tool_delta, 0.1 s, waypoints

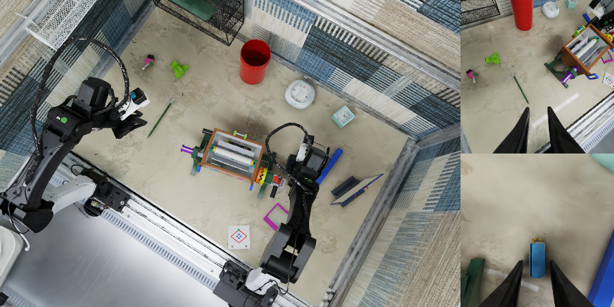R 251 1169 195, 10 86 49, 98 0 -20, 42. L -267 947 281, 57 80 20, 48 -12 -87, 27. Camera 1189, 0 98 18, 100 0 0

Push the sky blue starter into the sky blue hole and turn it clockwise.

R499501502500499500499 L500500501500500501499
